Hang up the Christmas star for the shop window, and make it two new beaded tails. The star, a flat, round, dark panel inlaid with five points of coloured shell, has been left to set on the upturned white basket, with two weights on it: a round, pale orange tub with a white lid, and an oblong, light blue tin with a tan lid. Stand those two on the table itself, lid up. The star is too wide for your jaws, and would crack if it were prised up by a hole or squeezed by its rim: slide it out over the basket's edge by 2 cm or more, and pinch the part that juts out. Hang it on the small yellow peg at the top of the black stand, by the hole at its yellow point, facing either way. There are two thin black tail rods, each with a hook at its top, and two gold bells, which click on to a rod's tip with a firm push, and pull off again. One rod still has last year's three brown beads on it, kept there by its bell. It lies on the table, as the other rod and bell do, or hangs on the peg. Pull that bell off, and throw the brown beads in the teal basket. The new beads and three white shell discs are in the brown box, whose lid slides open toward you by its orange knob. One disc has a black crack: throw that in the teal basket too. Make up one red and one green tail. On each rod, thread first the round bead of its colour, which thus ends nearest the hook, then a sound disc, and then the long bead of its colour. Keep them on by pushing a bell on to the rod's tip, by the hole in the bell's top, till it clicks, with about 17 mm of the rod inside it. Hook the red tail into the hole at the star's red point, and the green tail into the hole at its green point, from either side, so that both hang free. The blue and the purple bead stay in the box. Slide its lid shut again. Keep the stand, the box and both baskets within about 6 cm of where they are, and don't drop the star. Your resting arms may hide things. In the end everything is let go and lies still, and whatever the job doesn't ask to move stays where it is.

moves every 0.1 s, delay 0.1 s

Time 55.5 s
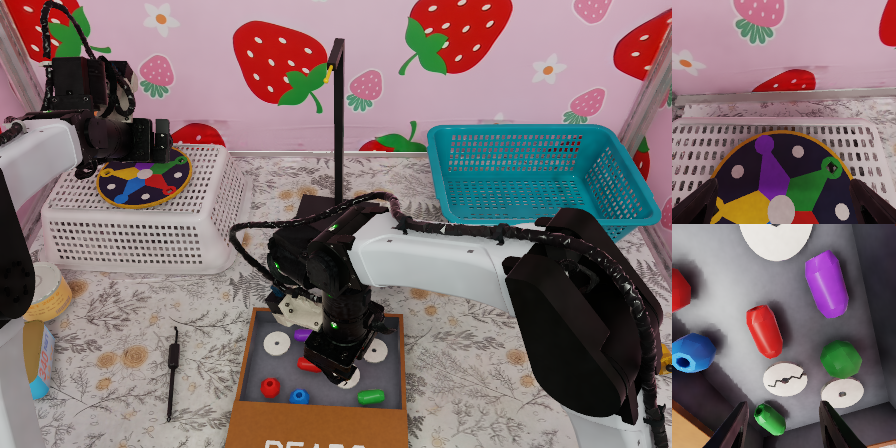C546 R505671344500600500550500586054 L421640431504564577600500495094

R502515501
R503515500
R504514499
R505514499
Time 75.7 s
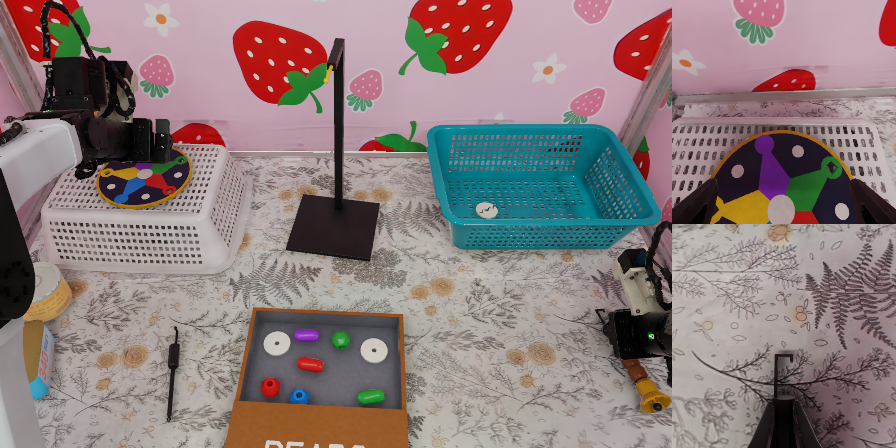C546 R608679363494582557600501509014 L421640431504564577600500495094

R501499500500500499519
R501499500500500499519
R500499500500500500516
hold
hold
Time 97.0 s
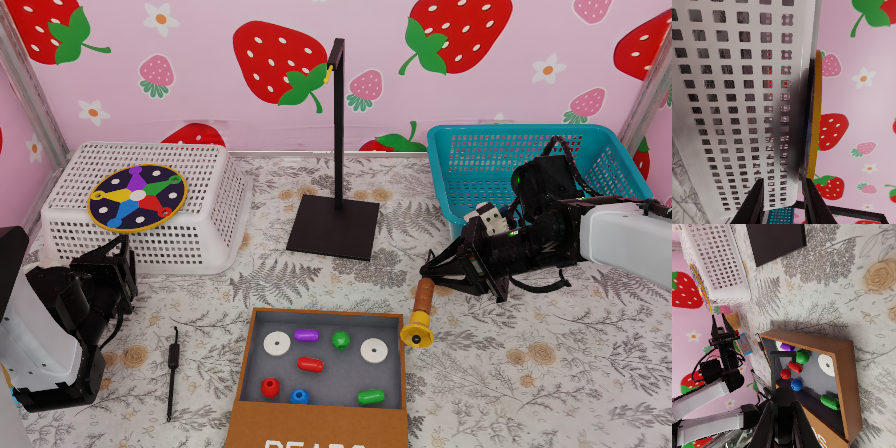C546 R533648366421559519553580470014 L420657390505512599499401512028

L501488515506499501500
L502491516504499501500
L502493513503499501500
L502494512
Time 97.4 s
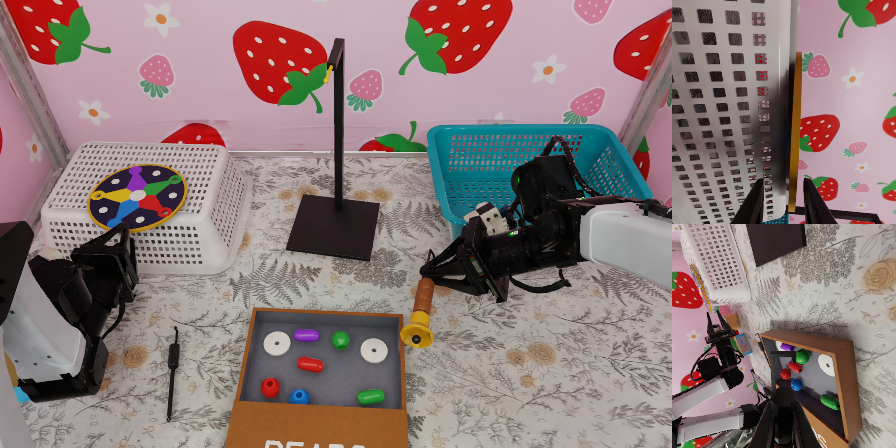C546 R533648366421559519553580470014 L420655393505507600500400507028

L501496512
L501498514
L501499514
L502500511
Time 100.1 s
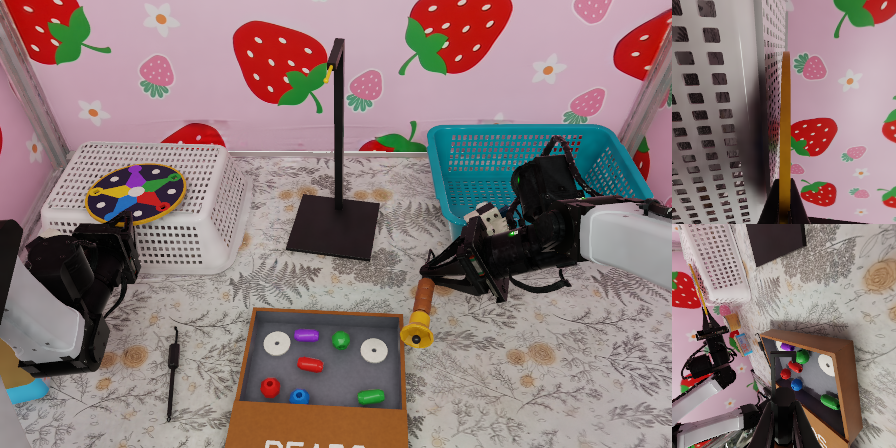C546 R533648366421559519553580470014 L421649398504509599500400509005

L512459489507511512496
L518466485507515516496
L522470481508518520496
L525473478508520522496
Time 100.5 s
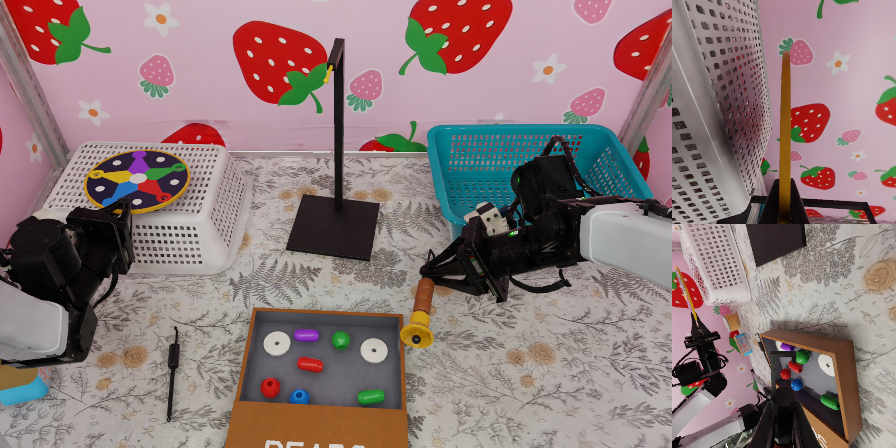C546 R533648366421559519553580470014 L424641395513509599510401508005

L526473478510521522496
L527473479511522522496
L528474480512522522496
L529474481512522522496
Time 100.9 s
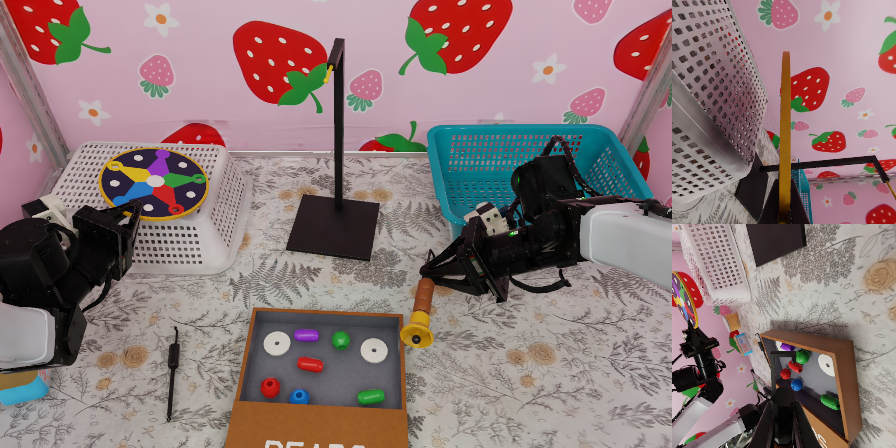C546 R533648366421559519553580470014 L431637390530510595528404501005

L530474482514522522496
L531473484515523521496
L531471488517523521496
L532468490519523520496
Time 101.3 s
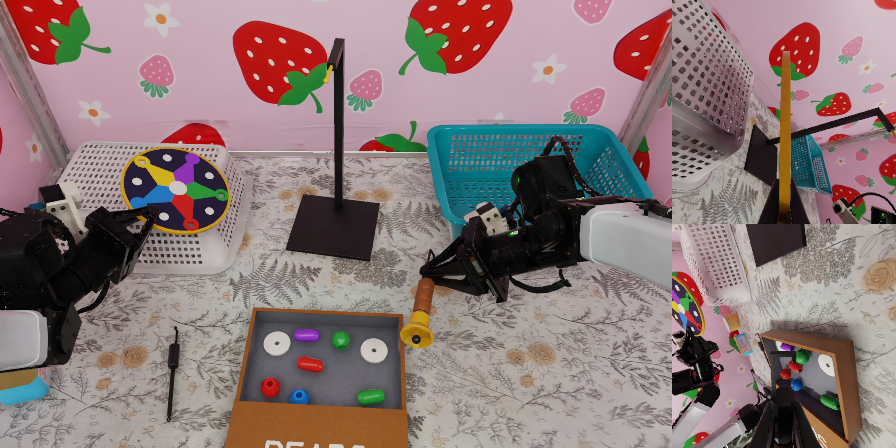C546 R533648366421559519553580470014 L439636385547513588544411489005

L532464493521523519496
L533462492522524519496
L532463492523524518496
L532464492524523517496
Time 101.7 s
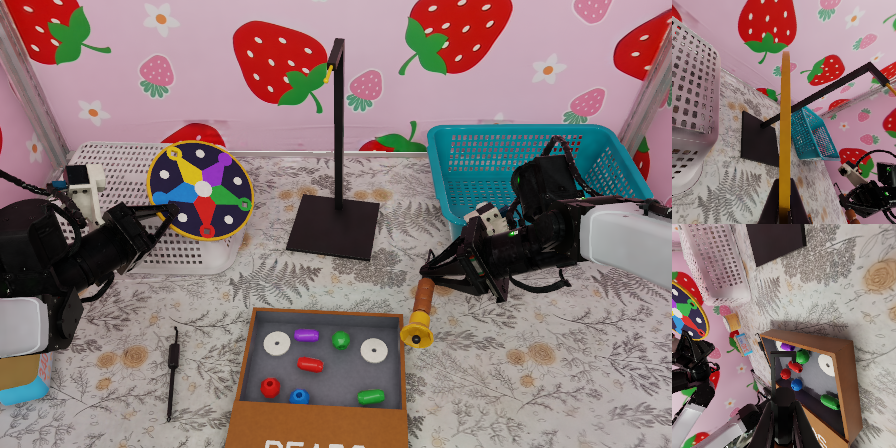C546 R533648366421559519553580470014 L447633384562513577553421471005

L532466492524523516496
L532468493524524515496
L531470494524523513496
L531474495524523512496
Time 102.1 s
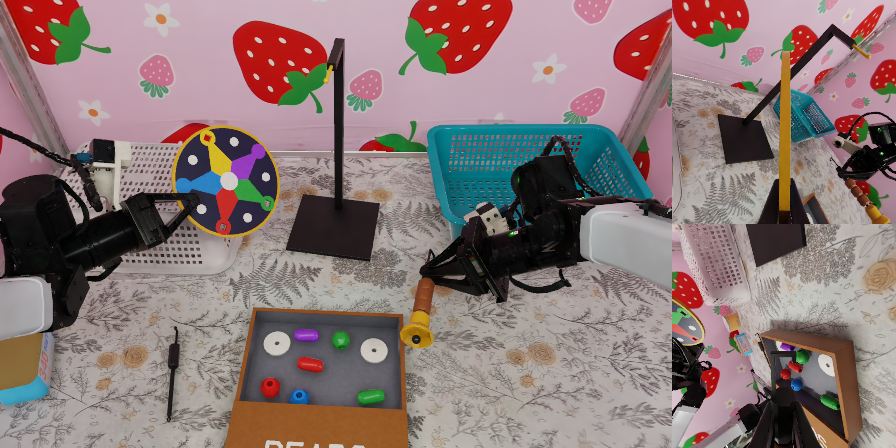C546 R533648366421559519553580470014 L456626383575510565555435447005

L532477496523523511496
L531477497524523511496
L531475499525523509496
L531476500526523508496
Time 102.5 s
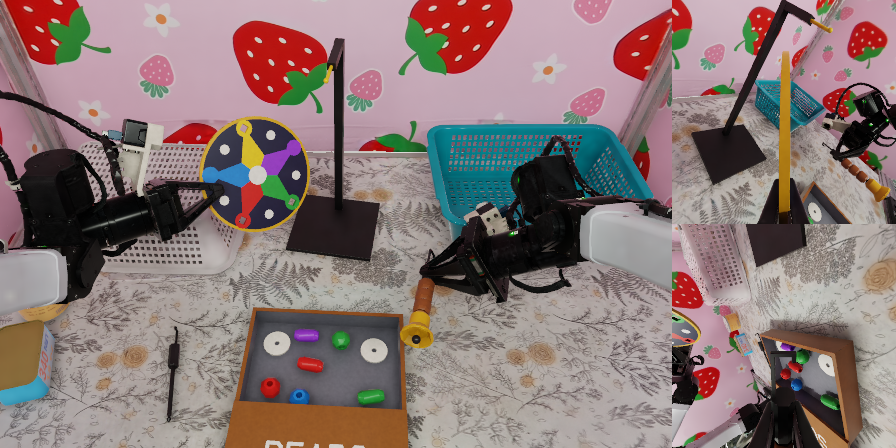C546 R533648366421559519553580470014 L465623384586509550547452426005

L532477502525523507496
L532478502525522506496
L531477504525522505496
L530478504525522504496
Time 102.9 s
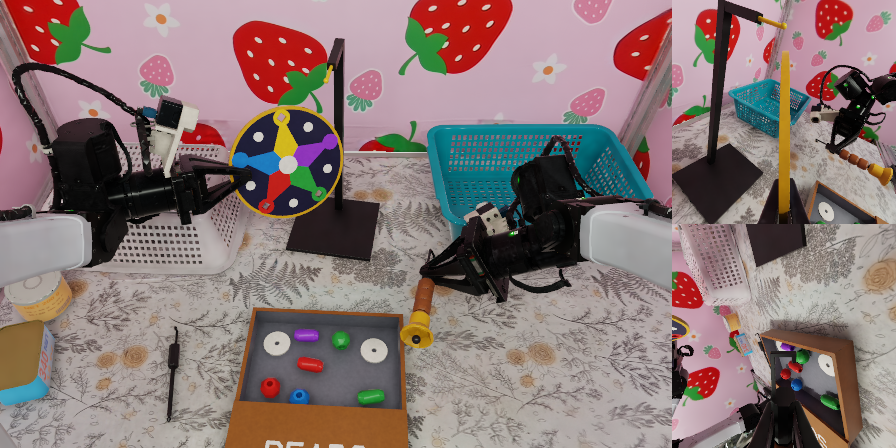C546 R533648366421559519553580470014 L474619387594507533533471410005

L526480506522520503496
L523482506520518502496
L517485507516515501496
L513487509513512501496
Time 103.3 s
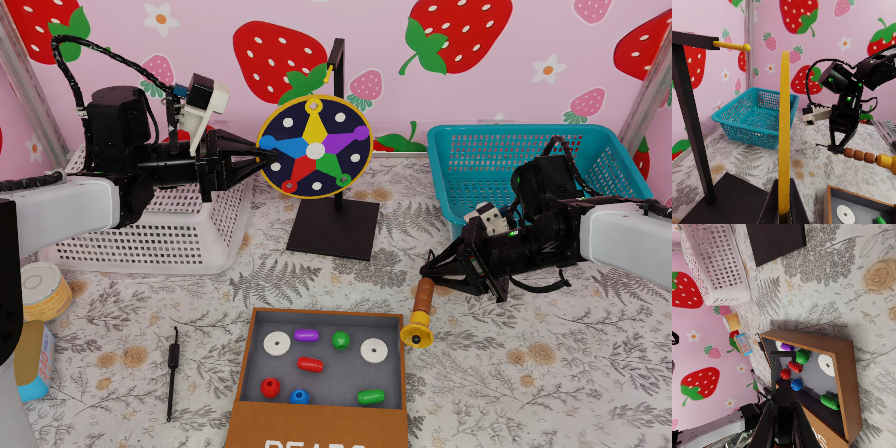C546 R533648366421559519553580470014 L483615391598505517517490402005

L506490509509509500496
L502491508506506500496
L500492506504505499496
L499491503503504499496
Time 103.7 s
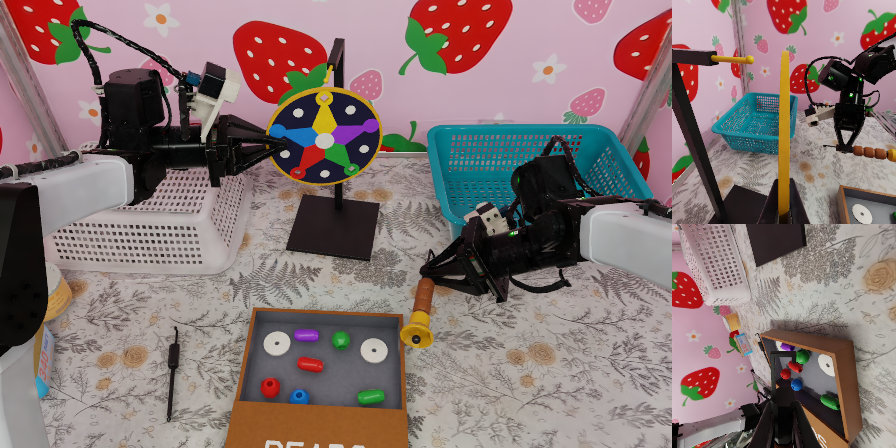C546 R533648366421559519553580470014 L485614396599505511512497401005

L499491502503504499496
L499490502503504499496
L499489504503503499496
L498490505503503499496
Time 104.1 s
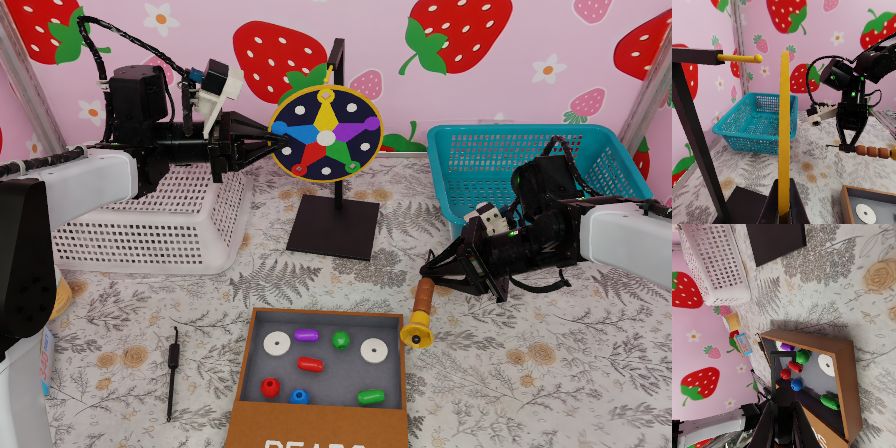C546 R533648366421559519553580470014 L485614399599505510510498401005

L498490504503503499496
L497491502503503499496
L497491499502503499496
L497490497502503499496
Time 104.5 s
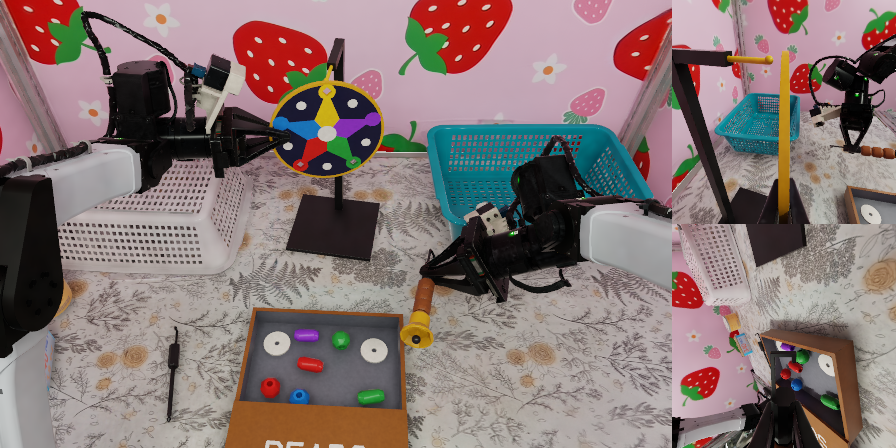C546 R533648366421559519553580470014 L486614401599505510510498401005

L497490497503502499496
L497489497503502499496
L497490497503502499496
L497490498503502499496
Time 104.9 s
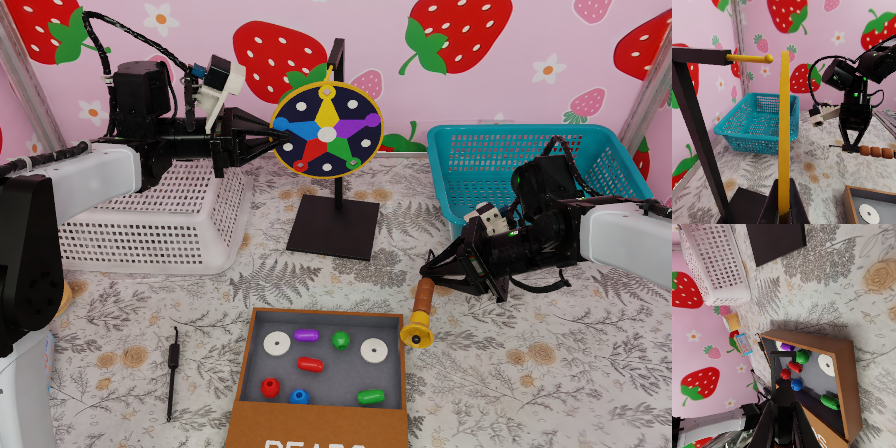C546 R533648366421559519553580470014 L486614400599505509509498400005

L498491498503502499496
L499493498
L500496498
L500498499
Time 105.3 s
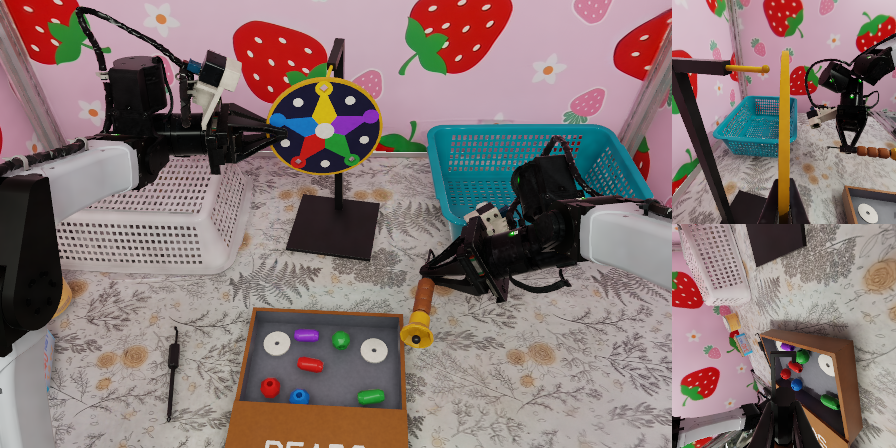C546 R533648366421559519553580470014 L485613400600504507507499400005

L500498500
L500498500
hold
hold
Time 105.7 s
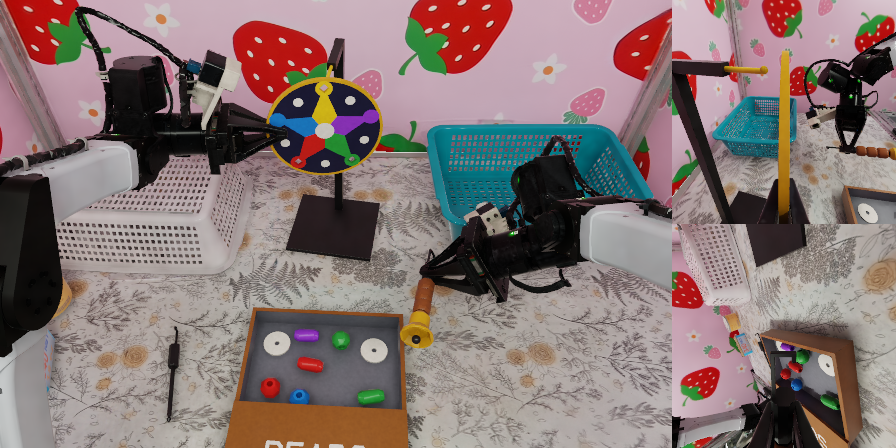C546 R533648366421559519553580470014 L485612400600504507507500400005

L502499501
L504500503
L505501504
L506502505
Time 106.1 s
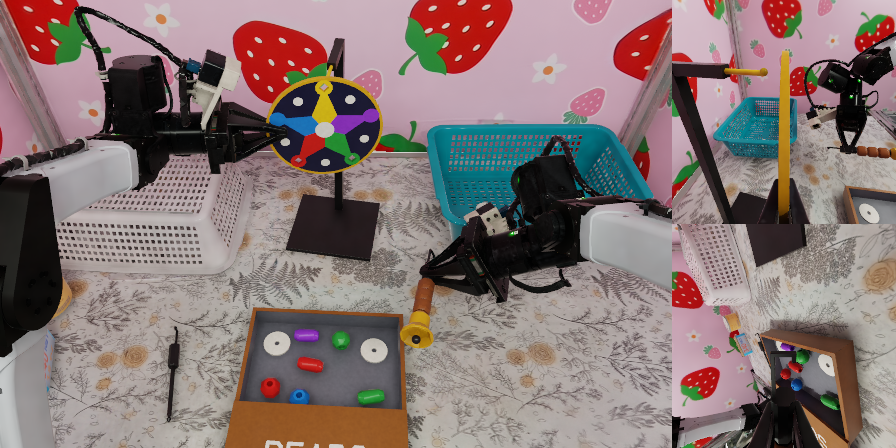C546 R533648366421559519553580470014 L485612400600504507507501400005

L505504507
L504507508
L503509510496499501496
L502510510496499501496
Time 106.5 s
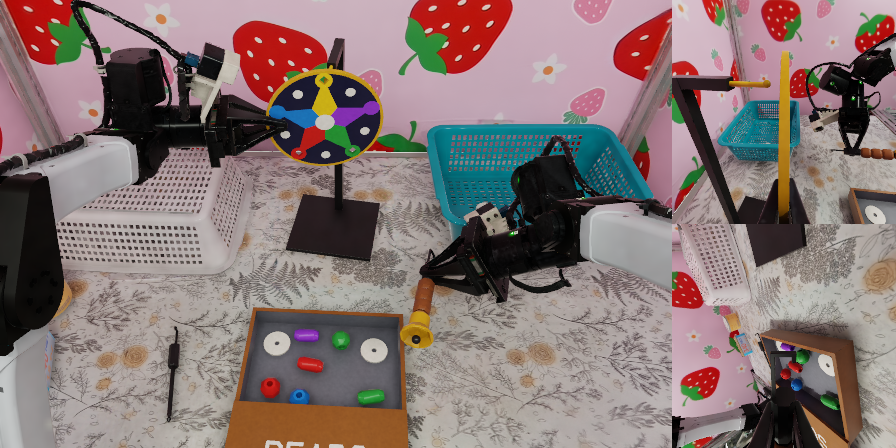C546 R533648366421559519553580470014 L485610401600503507507504400005

L502511509495499501496
L502512509495499501496
L502513509495499501496
L501513510495499501496
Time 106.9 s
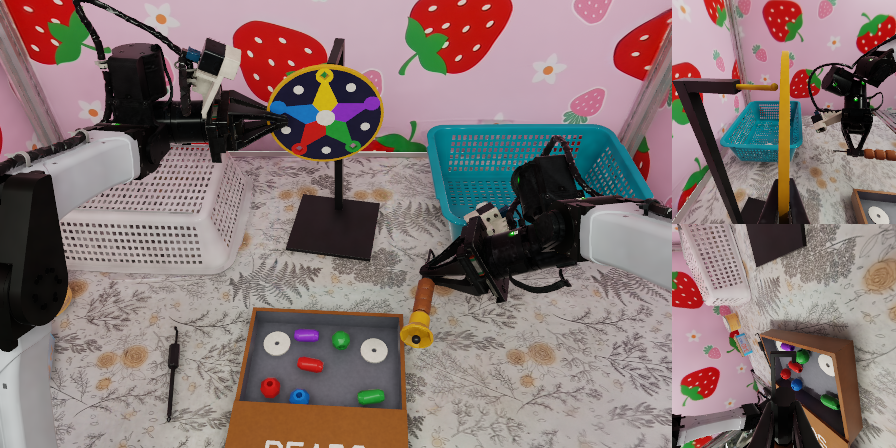C546 R533648366421559519553580470014 L485609403600503507507504400005

L501513509495499501496
L501513509495499501496
L501513509495499501496
L500513508495498501496
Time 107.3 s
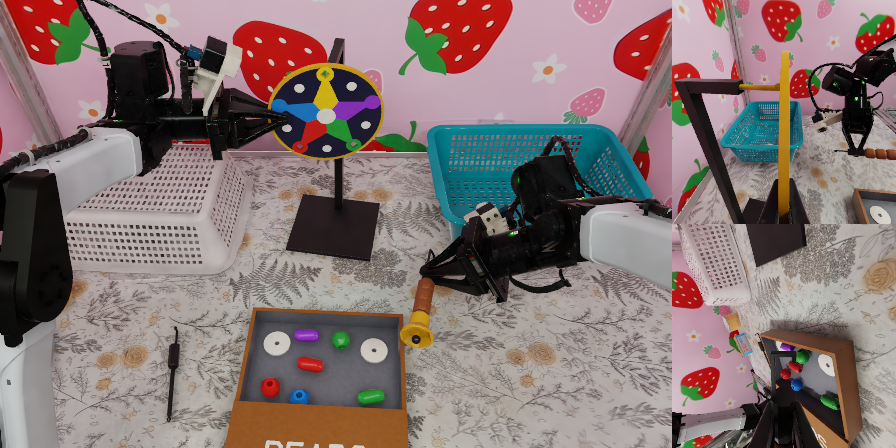C546 R533648366421559519553580470014 L485609404600503506506505400005

L500513508495497501496
L500513507494497501496
L500513507495497501496
L500513508495497501496
L500513507495497501496
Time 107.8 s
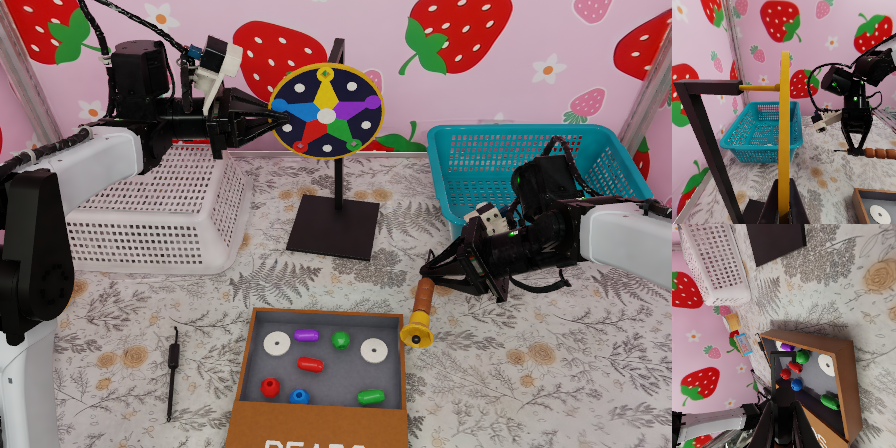C546 R533648366421559519553580470014 L485609404600503505505505400005

L500512507495497501496
L500508506496497501496
L500506505496497501496
L500505505497497501496
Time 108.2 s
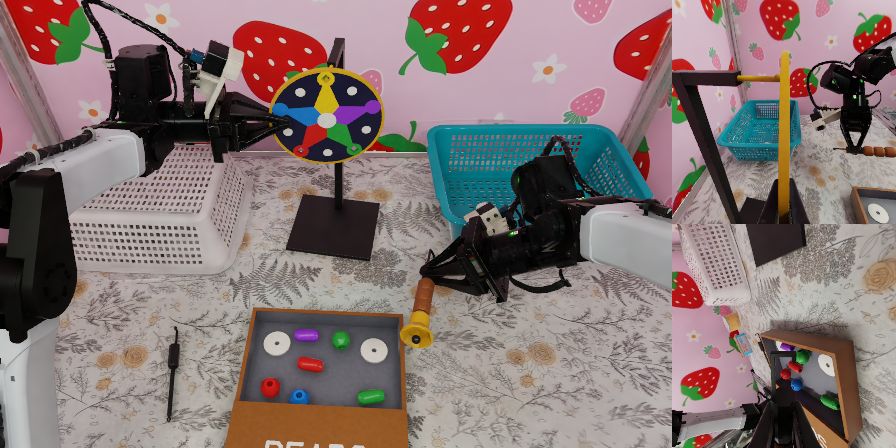C546 R533648366421559519553580470014 L486611404600503504504503400005

L500503505498497501496
L499500503
L499496497
L500496495
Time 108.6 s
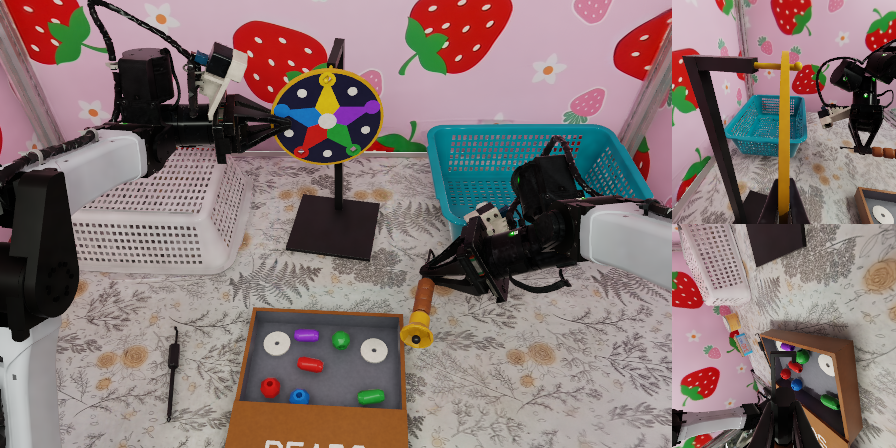C546 R533648366421559519553580470014 L486613407599505509509500400005

L500496495
L499496496
L499497496
L500497496
L500497496
L500497497
L499497499
L499498501
L499498503
L499498506
L500500506
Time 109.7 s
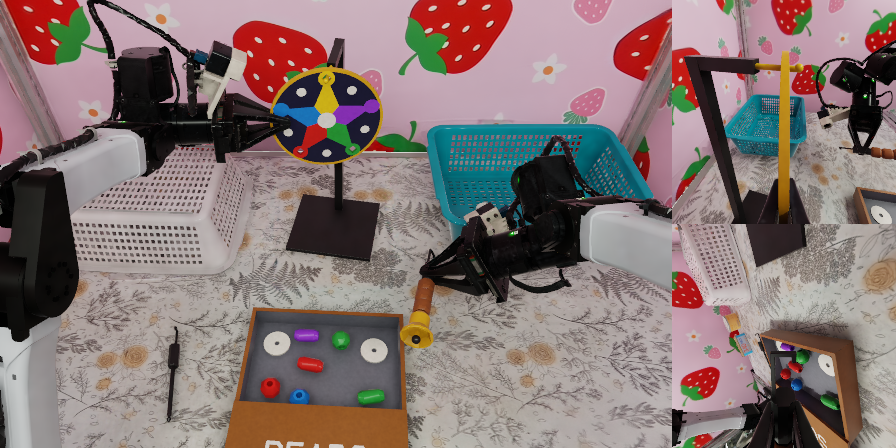C546 R533648366421559519553580470014 L485613407599505509509499400005

L501502505
L501502503
L501502503
L500502503
L501502502
L501502502
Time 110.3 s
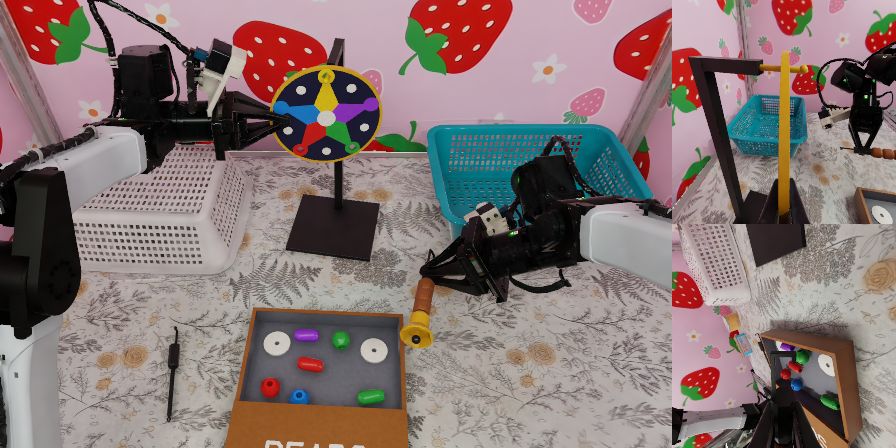C546 R533648366421559519553580470014 L485613408600505509509498400005

L500502502
L500502502
hold
hold
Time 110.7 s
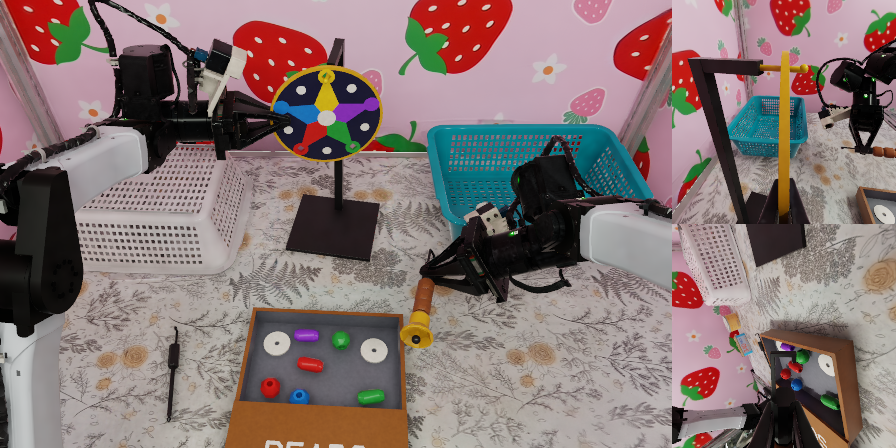C546 R533648366421559519553580470014 L485613408600504508508500400005

hold
hold
R486502503 L500501500499500500540
R471505506 L499501500499500500540
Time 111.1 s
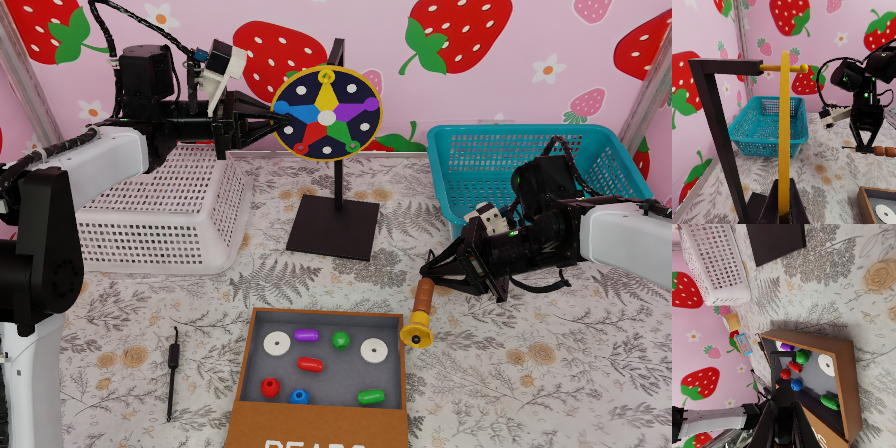C546 R533648366421559519552580471014 L485613408600504508508501400010

R469506508 L499501500499500500540
R467509512 L499501499499500500523
R467512517499504499490 L499501498499500500516
R472510518500505499490 L499501498499500500505
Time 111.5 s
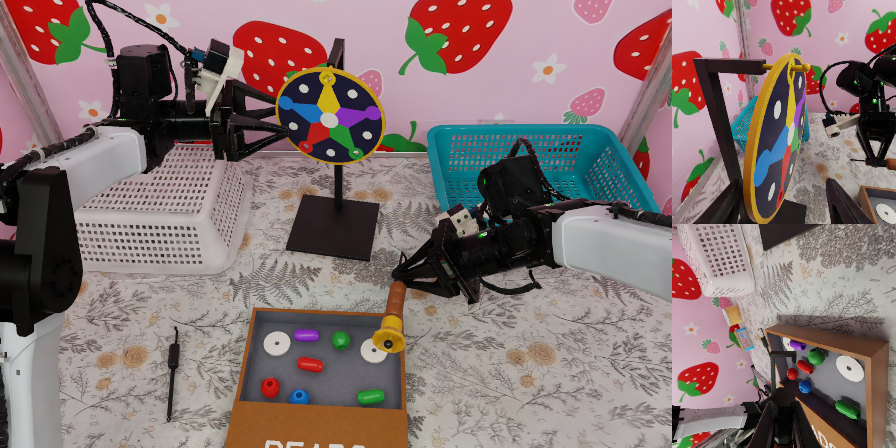C546 R523649365420558515553580472015 L485613409600504508508501400062

R467507519501504499490 L490501498499498500500
R464504523502505500490 L481500497499496500500
R468502524503505500490 L481501496499495500500
R479501520503505500490 L477498493499494500500
